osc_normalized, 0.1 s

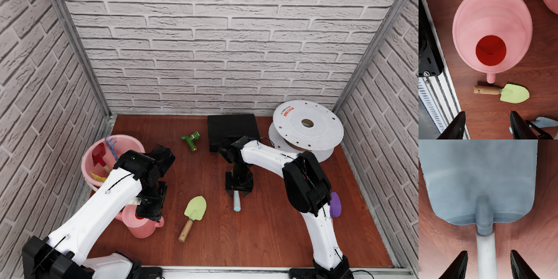R 296 -54 28, -21 0 -98, -7 -100 2, 46. L 167 222 177, 0 -1 -100, 100 -8 0, 50. Camera -124 69 885, 63 -1 -78, 0 -100 2

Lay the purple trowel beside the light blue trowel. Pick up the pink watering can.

[-0.031, -0.100, 0.057, -0.010, -0.011, -0.027, -0.06, 0.000, 0.000, 0.000, 0.000, 0.000, 0.000, -0.12]
